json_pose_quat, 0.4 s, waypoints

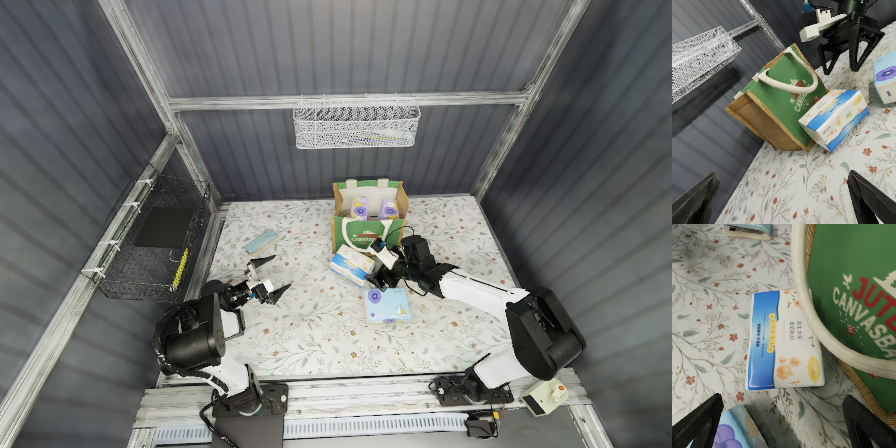R 340 -69 120, 47 62 -63, 80 -60 0, 90. L 307 230 172, 52 -85 2, -64 -41 -65, 90. Camera -101 66 903, 62 -1 -78, -4 -100 -1
{"right": {"position": [0.340, -0.069, 0.120], "rotation": [0.189, -0.809, -0.403, -0.385], "gripper": 0.090}, "left": {"position": [0.307, 0.230, 0.172], "rotation": [0.112, 0.454, -0.534, 0.705], "gripper": 0.090}}

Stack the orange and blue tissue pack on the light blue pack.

{"right": {"position": [0.370, -0.034, 0.058], "rotation": [0.189, -0.810, -0.406, -0.379]}, "left": {"position": [0.307, 0.230, 0.173]}}
